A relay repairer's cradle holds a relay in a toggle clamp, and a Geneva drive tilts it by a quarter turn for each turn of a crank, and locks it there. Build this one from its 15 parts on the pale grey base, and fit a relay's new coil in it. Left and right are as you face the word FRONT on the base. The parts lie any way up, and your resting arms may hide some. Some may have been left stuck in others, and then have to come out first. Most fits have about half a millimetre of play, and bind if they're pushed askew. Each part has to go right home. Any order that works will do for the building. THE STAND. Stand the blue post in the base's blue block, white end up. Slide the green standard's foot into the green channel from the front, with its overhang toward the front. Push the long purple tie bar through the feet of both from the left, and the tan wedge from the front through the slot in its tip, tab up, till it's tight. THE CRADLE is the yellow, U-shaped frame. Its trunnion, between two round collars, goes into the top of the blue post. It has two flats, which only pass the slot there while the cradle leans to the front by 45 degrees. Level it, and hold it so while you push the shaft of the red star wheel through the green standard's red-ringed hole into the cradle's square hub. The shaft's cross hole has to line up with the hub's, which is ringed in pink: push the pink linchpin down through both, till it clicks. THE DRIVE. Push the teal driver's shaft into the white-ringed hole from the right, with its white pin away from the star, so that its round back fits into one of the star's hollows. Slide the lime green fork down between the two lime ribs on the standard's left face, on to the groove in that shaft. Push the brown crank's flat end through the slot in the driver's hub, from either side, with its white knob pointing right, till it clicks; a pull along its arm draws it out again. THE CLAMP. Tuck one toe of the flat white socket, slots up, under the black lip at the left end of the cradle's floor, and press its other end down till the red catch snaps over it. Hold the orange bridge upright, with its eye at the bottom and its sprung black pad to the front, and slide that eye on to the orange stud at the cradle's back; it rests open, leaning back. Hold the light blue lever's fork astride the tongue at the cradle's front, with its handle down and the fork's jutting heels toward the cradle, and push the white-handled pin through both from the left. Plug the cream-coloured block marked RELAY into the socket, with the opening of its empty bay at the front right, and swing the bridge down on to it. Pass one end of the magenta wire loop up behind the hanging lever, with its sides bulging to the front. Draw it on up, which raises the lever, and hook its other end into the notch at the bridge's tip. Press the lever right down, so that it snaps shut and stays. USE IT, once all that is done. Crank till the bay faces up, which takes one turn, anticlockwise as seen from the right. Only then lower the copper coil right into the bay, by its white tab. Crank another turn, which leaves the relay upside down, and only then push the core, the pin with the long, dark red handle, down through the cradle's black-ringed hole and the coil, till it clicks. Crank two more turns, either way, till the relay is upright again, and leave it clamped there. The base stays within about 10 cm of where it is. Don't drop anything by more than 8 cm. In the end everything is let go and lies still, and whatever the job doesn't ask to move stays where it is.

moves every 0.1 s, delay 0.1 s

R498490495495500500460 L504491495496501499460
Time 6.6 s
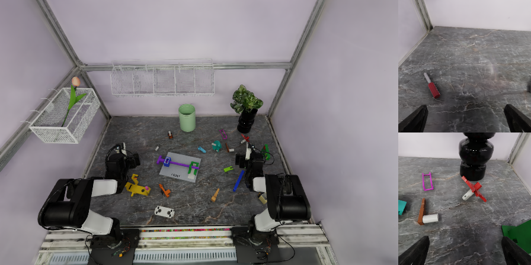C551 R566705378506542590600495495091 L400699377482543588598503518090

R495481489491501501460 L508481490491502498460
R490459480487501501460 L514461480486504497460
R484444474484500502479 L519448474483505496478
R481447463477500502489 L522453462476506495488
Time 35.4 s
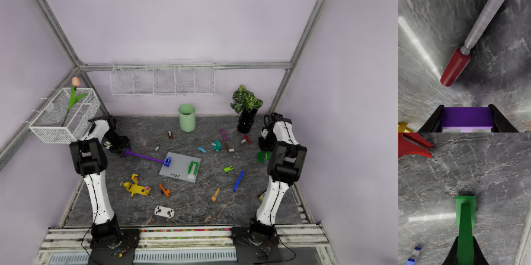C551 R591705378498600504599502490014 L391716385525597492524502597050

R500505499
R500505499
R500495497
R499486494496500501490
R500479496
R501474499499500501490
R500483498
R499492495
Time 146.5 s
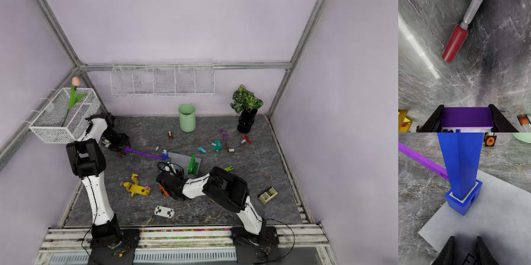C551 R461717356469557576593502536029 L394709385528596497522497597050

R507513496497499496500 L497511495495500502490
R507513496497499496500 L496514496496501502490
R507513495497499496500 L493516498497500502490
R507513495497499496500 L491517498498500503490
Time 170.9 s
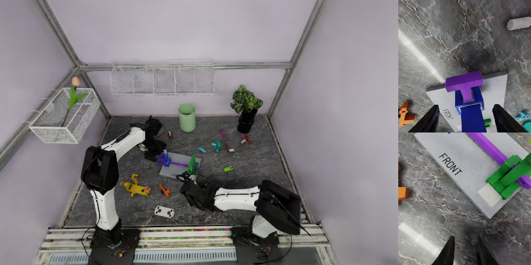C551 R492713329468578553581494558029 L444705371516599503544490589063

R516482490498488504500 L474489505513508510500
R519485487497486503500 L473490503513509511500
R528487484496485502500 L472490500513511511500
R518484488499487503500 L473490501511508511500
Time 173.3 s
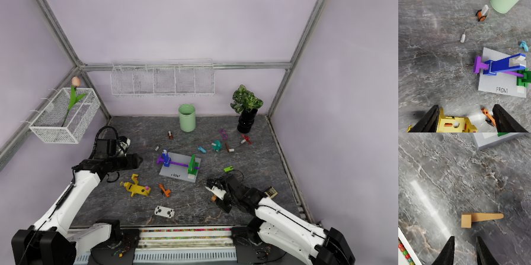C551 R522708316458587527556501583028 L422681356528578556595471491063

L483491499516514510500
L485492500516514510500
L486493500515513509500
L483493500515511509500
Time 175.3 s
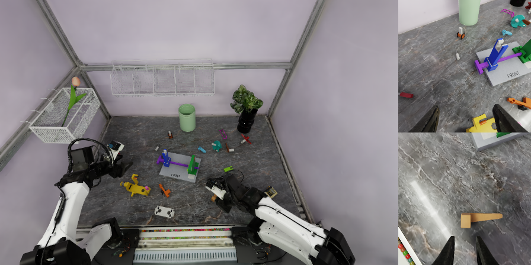C551 R522708316458587527556501583028 L415674354543561567584499446063

hold
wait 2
R494505503501500502500
R490509506501500503500
R487512508502501504500
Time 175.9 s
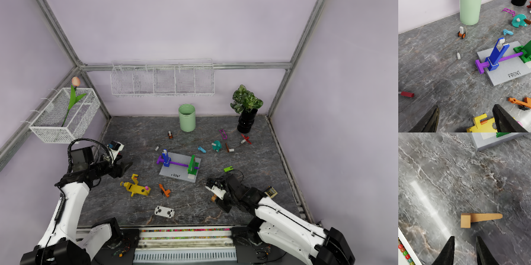C551 R521708317458587527557501582028 L415674354543561567584500446063

R489511506502501504500
R491512504502500503500
R493509505503500503500
R494511504
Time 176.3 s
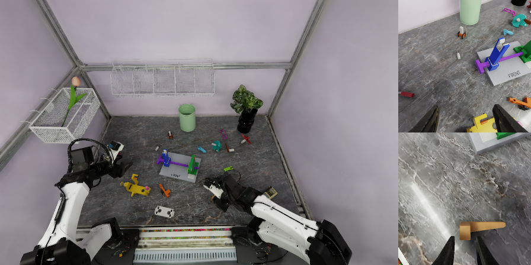C551 R519711318457586528558502582028 L415674354543561567584500446063

R495512503
R495512502501499501500
R495512501500499500500
R496510500
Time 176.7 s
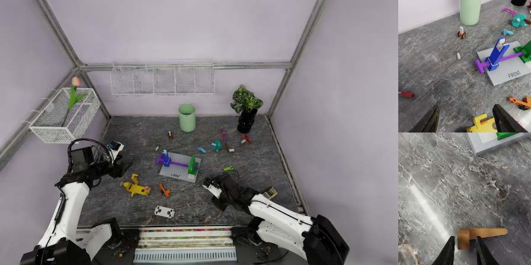C551 R518714320457586528558502582028 L415674354543561567584500446063

R497508499
R498505499
R499505498
R500506497
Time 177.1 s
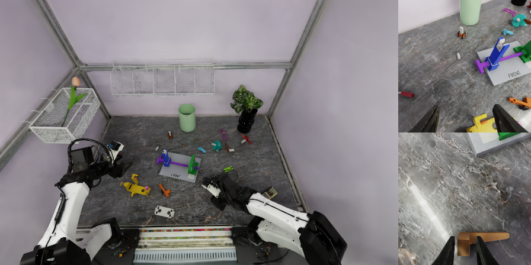C551 R517714320457586528558502582028 L415674354543561567584500446063

R500506497
R500505497
R500502499
hold
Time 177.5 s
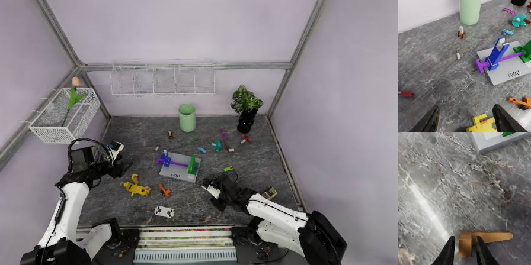C551 R517716320457586528557502582028 L415674354543561567584499446063

hold
hold
hold
R501501500500500500472
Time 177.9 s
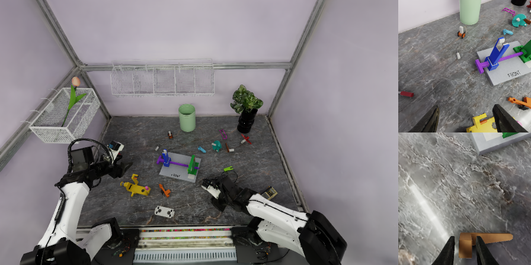C551 R517716320456585528557502582028 L415674354543561567584499446063

R501501500500500500472
R501500500500500500487
R501501500500500500487
R501501499500500500487
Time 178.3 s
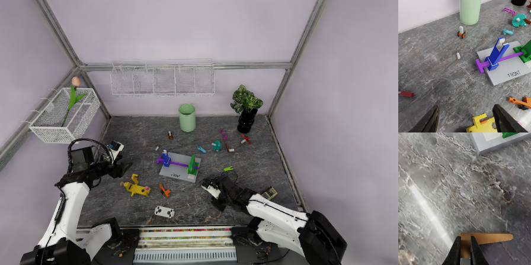C551 R517716320456585528557502582014 L415674354543561567584499446063

hold
hold
R502492498499500499490
R503483497498500498490
R502475498
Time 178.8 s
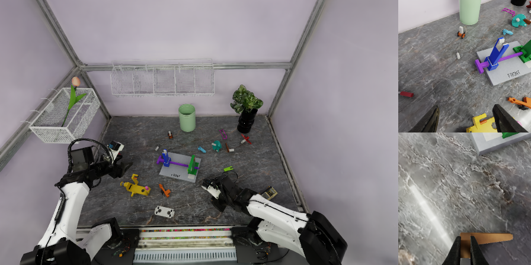C551 R517716319457586528557502582014 L415674354543561567584499446063

R499468501500500500490
R498476502
R500487500
R501494499
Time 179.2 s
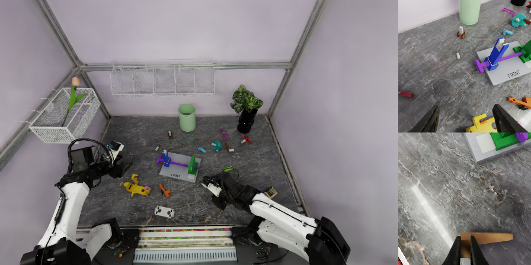C551 R517709319456585528557502582014 L415674354543561567584499446063

R500494500
R499493502
R498492503
R498494503
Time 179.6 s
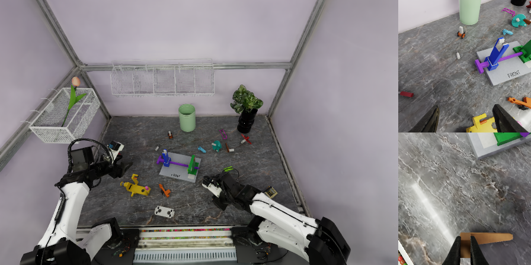C551 R518709319457586527557503582014 L415674354543561567584499446063

R499497501
hold
hold
R491491507501497501490
R483484513502493502490
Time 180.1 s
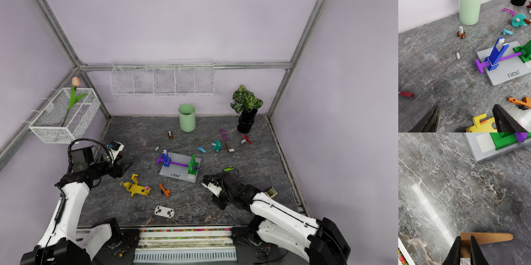C551 R517707319457586527557502582014 L415674354543561567584499446063

R472485522503489503490
R466492525503486503490
R464499526503485504490
R461501528503483504490
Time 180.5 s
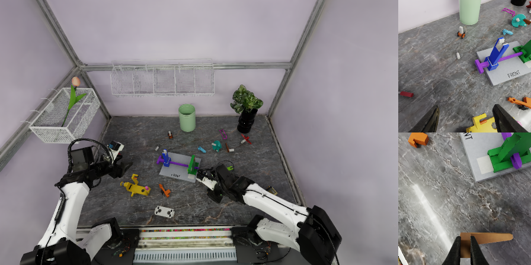C551 R510704326455586525550501586014 L415674354543561567584499446063

R461500528503483505490
R463500526503484505490
R474500516503488505490
R479500512502489504490
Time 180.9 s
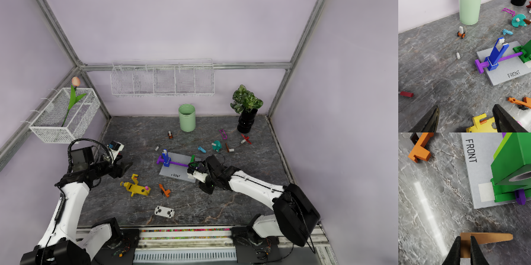C551 R501706334452586519539501592014 L415674354543561567584499446063

R482501510501490504490
R481502512501491503490
R483504509500492503490
R485503507500493503490
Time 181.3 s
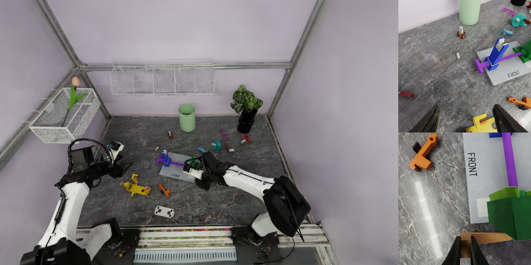C551 R496706338450585517532500595014 L415674354543561567584499446063

R487503505500494503490
R489503505500494502490
R489505505499494501490
R489506505499494501490
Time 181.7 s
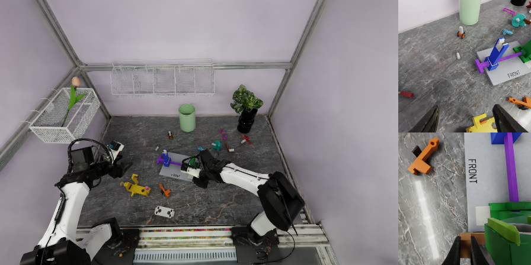C551 R493706340449585515528499596014 L415674354543561567584499446063

R491506503498495501490
R495506500498496501490
R496504499498497501490
R497504498498498501490
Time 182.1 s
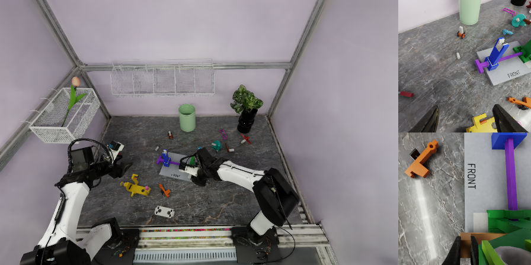C551 R492707342449585514525498597014 L415674354543561567584499446063

R497504498497498501490
R498505497497498501490
R498504498498498501490
R499502498
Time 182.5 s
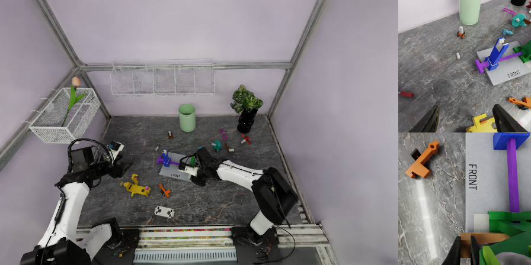C551 R491708342448585513524500597014 L415674354543561567584499446063

hold
hold
hold
hold
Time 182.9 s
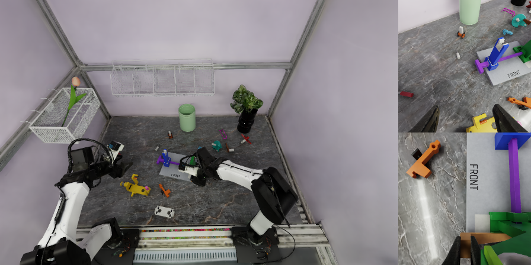C551 R491708342448585512523500597014 L415674354543561567584499446063

R500502500497500500490
R501502501495501500490
R502502503496501500490
R502499504499501500490
R502498503
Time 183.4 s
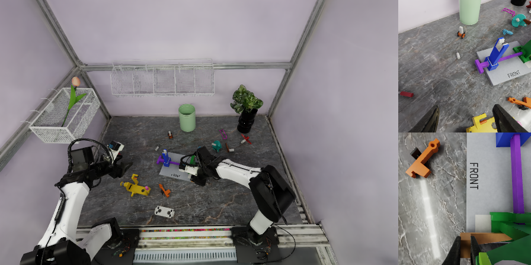C551 R491709342447585509523504597014 L415674354543561567584499446063

R501498502
R501498502
R501498502
R501498502
R501498502
R501499502
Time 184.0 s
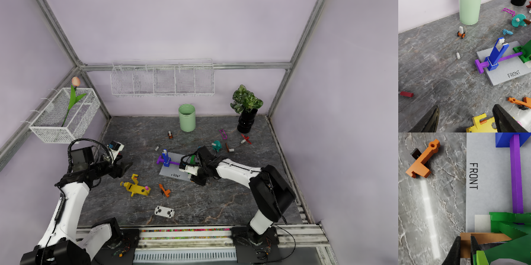C551 R491709342447584509523504597014 L415674354543561567584499446063

R501499502
R501500502
R501500501
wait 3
R501500502
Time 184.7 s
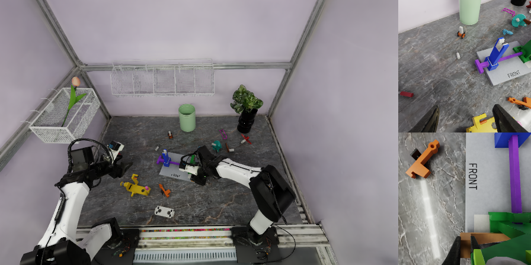C551 R491708342447585509523504597014 L415674354543561567584499446063

R501500503
R502500505
R503500505
R503501505
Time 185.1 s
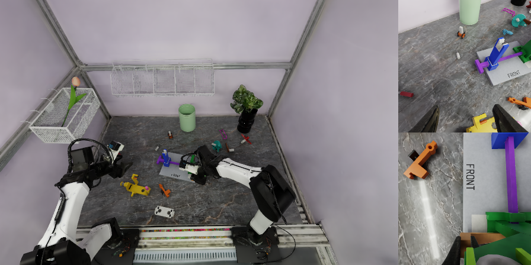C551 R491708343447584510524503597014 L415674354543561567584499446063

R503502505
R504501506
R504501507501500499490
R501500504
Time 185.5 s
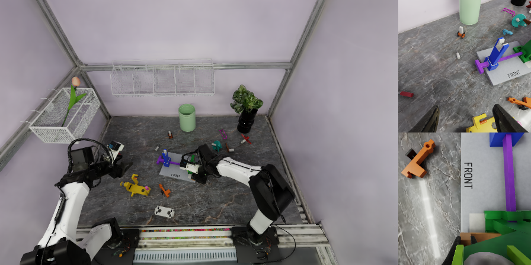C551 R492708344448585510525504597014 L415674354543561567584499446063

R499500501
hold
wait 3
R500500502
R501500506502500499490
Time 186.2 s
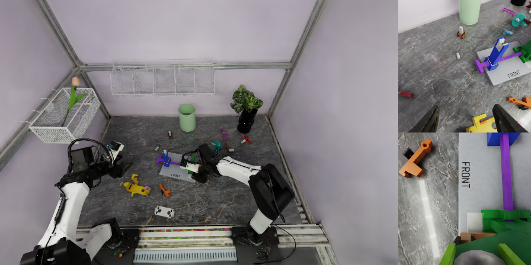C551 R492708345448585510524504597014 L415674354543561567584499446063

R501500507
R501500508
R502500507501501499490
R502500506
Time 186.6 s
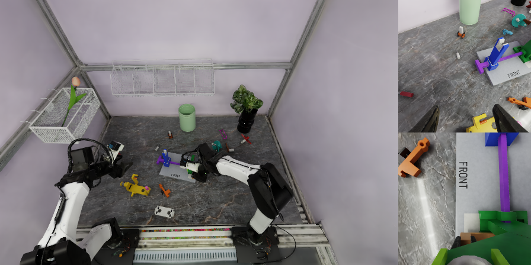C551 R492708347449585511524502597014 L415674354543561567584499446063

R501500502500500500490
R500499499
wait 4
R501500505
R502500510
R502500510
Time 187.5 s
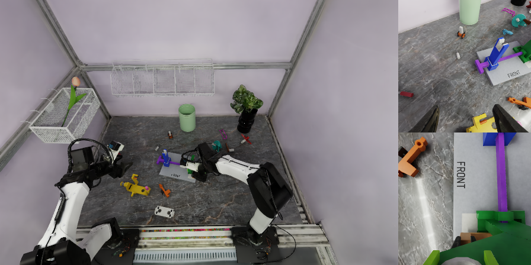C551 R493708347450586511524502597014 L415674354543561567584499446063

R502500511
R502500510501500501490
R502500509
R502500508
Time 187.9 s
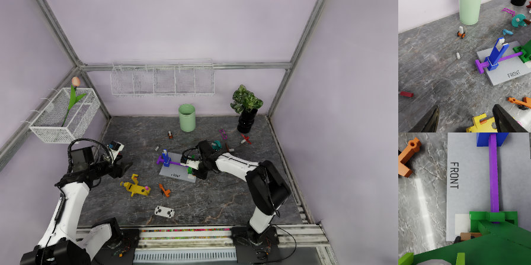C551 R493708350449586511524502597014 L415674354543561567584499446063

R502500508
R503500509
R503500510
R503500510
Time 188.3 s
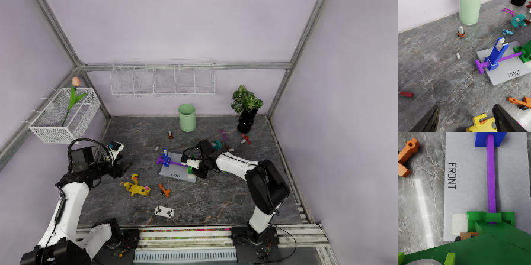C551 R493708351449585511524502597014 L415674354543561567584499446063

R504501510
R503501507500501500490
R502501506
R502501506
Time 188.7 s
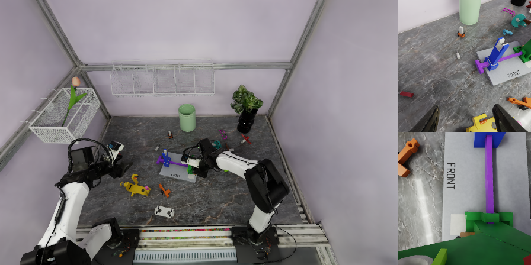C551 R493708352448585510523503597014 L415674354543561567584499446063

R502501506
R502501506
R502501506
R502501506
R502501506
R502500505
R501500505
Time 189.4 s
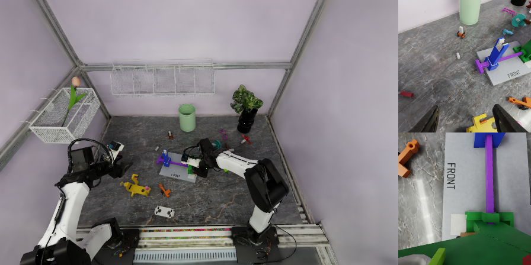C551 R493708352448585509523504597014 L415674354543561567584499446063

R501500505
R501500505
R501500505
R501500505
R501500505
R501500504
R501500504
R501500504
R502500506
R502500508503501499490
R503500510504502499490
R503500512504502499490
R503500512504502499490
R503500512504502499490
R503500512505503499490
R503500512505503499490
R503500512505503499490
R503500512505503499490
R503500512505503499490
R503500512505503499490
R503500512505503499490
R503500512505503499490
R503500512505503499490
R503500512505503499490
R503500512505503499490
R502501505502501499514 L500500500500500500482
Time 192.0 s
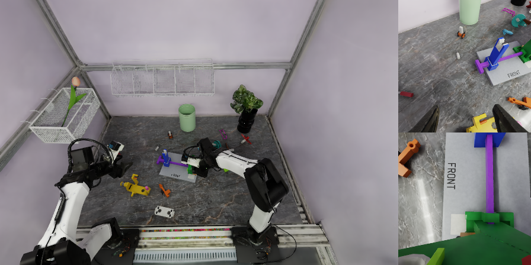C551 R493708352448585508523504597014 L415674354543561567584499446063

R500501499500500500506 L500500500500500500482
R504496498 L500500500500500500490
R504489498500499501500
R508482497
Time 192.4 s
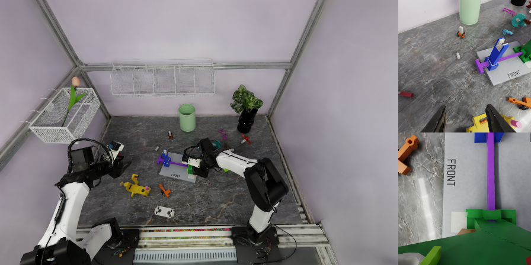C551 R494709352449586507523506597020 L415674354543561567584499446046

R512475496
R517465492
R520456489
R514449484500499501500
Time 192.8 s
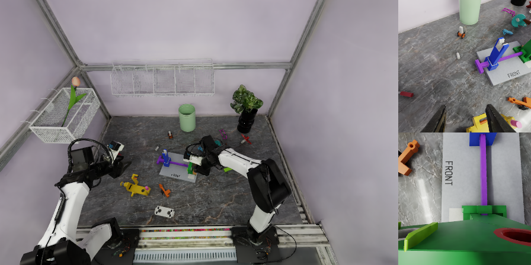C551 R498704355449585511526503596020 L415674354543561567584499446046

R500449469496496503500
R492454458493494503500
R492471457491493502500
R481477456491494503500
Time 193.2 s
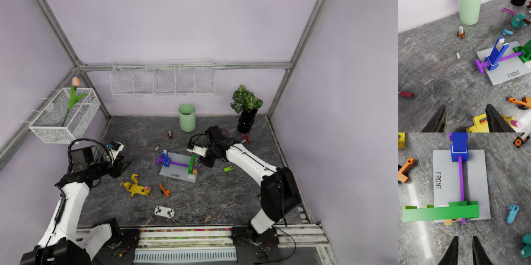C551 R501688358448583520530495595020 L415674354543561567584499446046

R471481455491495504500
R460477455493496505500
R470480461493496505500
R469483463494497506500
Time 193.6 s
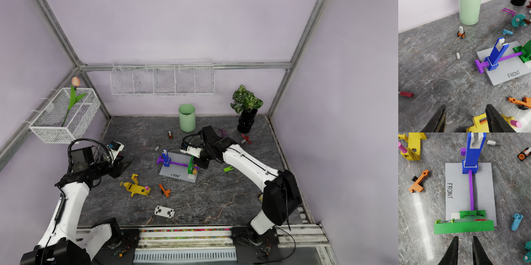C551 R492682353447582520528495596020 L415674354543561567584499446046

R467486463494497506500
R457485461495497507500
R463486465495496507500
R463490469496496507500
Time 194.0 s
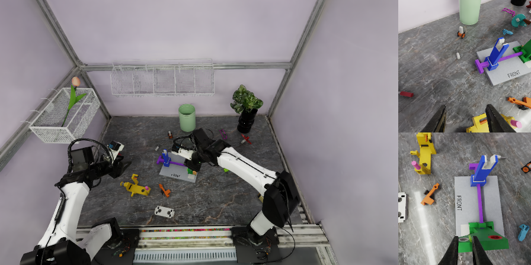C551 R483678348444580521529496596020 L415674354543561567584499446046

R461495470495497506500
R453497468495496507500
R459497468495495506500
R461498469495496506500
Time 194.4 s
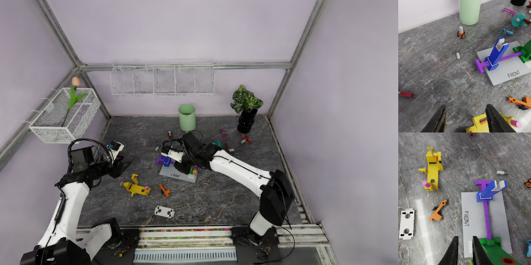C551 R471677345439576522529495595020 L415674354543561567584499446046

R460499468496496506500
R453500464496495507500
R463501466495494505500
R465505468495495505500
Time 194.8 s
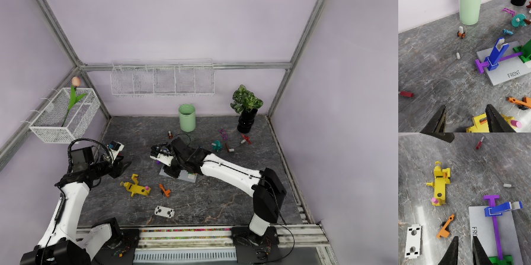C551 R460677342436573523530495595020 L415674354543561567584499446046

R464509468496495506500
R457513463496495506500
R466512465496494505500
R474521468495494504500
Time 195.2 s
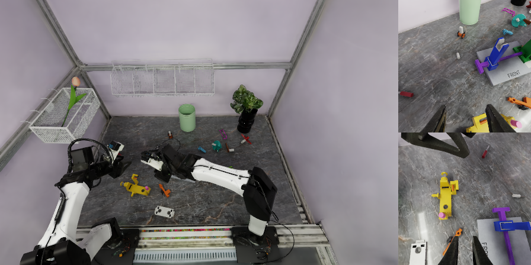C551 R449680338433570524530496595020 L415674354543561567584499446046

R480527471495495503500
R481540469495494502500
R485541466494493500500
R490544467494492498500
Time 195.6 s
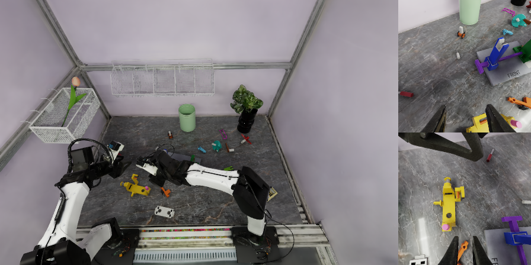C551 R443687337430567525531496595020 L415674354543561567584499446046

R494541470494493499500
R495532472494493499500
R497524471494493499500 L499501498494497502500
R497513471494493499500 L498501496488494504500
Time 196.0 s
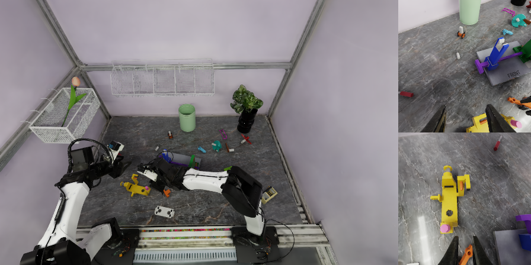C551 R442698336431568524531497595020 L415674354543561566584499447046

R498507471495492500500 L498506493483490507500
R499508470494492499500 L498510490480488510500
R500509469494492498500 L499523485478486511500
R501510469494492497500 L497531483477484512500
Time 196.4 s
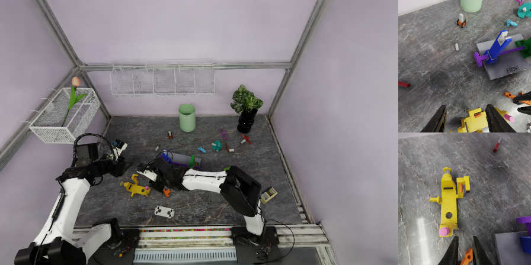C551 R441698336430567525531497595020 L417677353536572559587496451046

R501508473495493498500 L494524487483487509500
R502504481495495499500 L493522488485487509500
R503500490497498499500 L494521489487488509500
R502497496 L497521489487490508500
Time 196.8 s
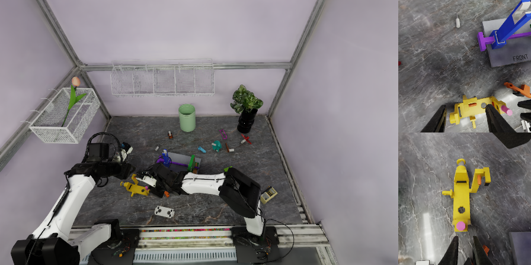C551 R441701330430569518525500597020 L418684349525585547592495460046

R501495499 L496517491490491507500
R500494500 L494515491490491507500
R500494500 L496513491490492507500
R499495500 L497513491489493507500
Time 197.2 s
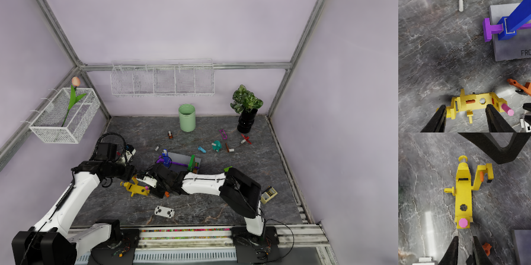C551 R442701329431570517525501597020 L418689347518590540594496466046

R499497500 L497511492490493506500
L496506494492493506500
L497503497492493506500
L499501498490493507500
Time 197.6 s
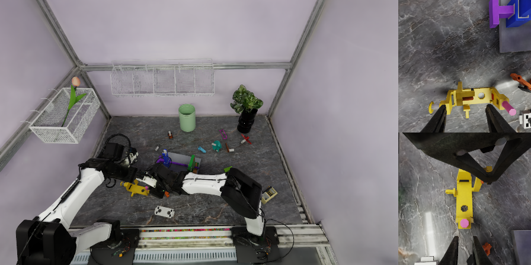C551 R442700328430570517525501597020 L419694344513594530596496471046

L498500499492495506500
L496499498495496505500
L494498497498497504500
L495497498499498503500
